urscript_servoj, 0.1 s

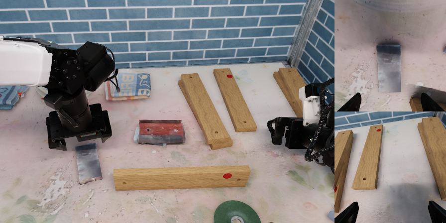R joints -11 87 23 34 -16 -3, 374 -330 78, 87 11 -48, 7 -99 -10, 94. L joints -30 95 67 -51 -10 -45, 304 162 94, 25 6 -97, 27 -96 1, 79. Camera -124 1 561, 75 -4 -66, -3 -100 3
servoj([-0.1906, 1.5156, 0.3987, 0.6016, -0.2763, -0.0498]) # right
rq_move(0) # right
servoj([-0.5236, 1.6650, 1.1731, -0.8886, -0.1698, -0.7803]) # left
rq_move(41) # left

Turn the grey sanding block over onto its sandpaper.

servoj([-0.5259, 1.6780, 1.1675, -0.8990, -0.1743, -0.7901]) # left
rq_move(42) # left
